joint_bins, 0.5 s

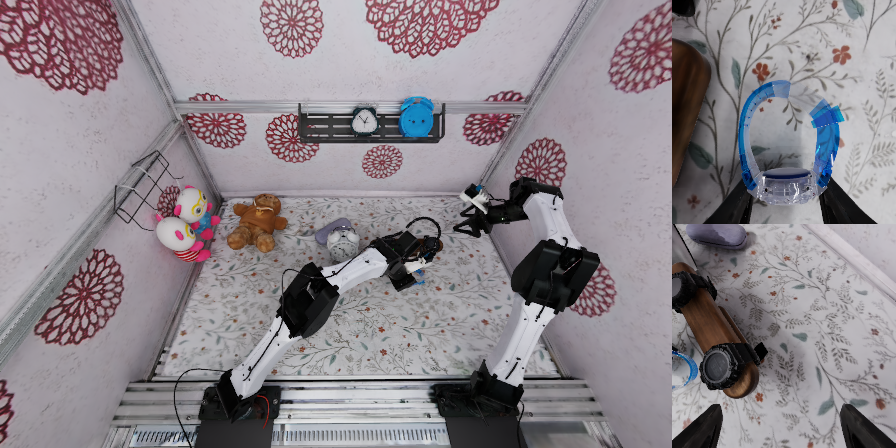R joints -22 129 123 -75 -45 -70, 477 -365 168, 36 61 -70, 81 -57 -8, 80. L joints -52 141 119 -41 11 17, 334 -177 35, 13 -47 -87, -95 -30 2, 44. Camera -58 59 799, 64 -1 -77, -1 -100 0

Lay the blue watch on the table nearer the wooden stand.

128 130 131 126 127 127 228 128 127 126 130 128 128 83
